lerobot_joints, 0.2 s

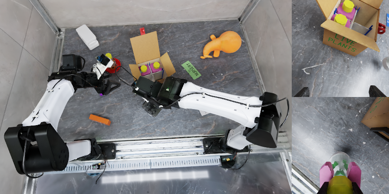R joints 64 100 83 -59 4 14, 179 26 141, 16 17 -97, 75 -67 1, 31. L joints 2 81 52 -40 46 42, 302 195 152, 28 -72 -64, -79 -55 27, 73. Camera -21 53 804, 34 0 -94, -5 -100 -2
{"right_j1.pos": 63.6, "right_j2.pos": 100.2, "right_j3.pos": 82.5, "right_j4.pos": -59.2, "right_j5.pos": 4.0, "right_j6.pos": 14.3, "right_grip.pos": 33, "left_j1.pos": 2.3, "left_j2.pos": 81.5, "left_j3.pos": 52.1, "left_j4.pos": -39.6, "left_j5.pos": 46.1, "left_j6.pos": 41.7, "left_grip.pos": 78}

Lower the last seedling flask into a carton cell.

{"right_j1.pos": 61.7, "right_j2.pos": 100.0, "right_j3.pos": 98.8, "right_j4.pos": -75.6, "right_j5.pos": 4.9, "right_j6.pos": 15.3, "right_grip.pos": 0, "left_j1.pos": 4.4, "left_j2.pos": 74.5, "left_j3.pos": 54.4, "left_j4.pos": -36.9, "left_j5.pos": 42.1, "left_j6.pos": 21.9, "left_grip.pos": 78}
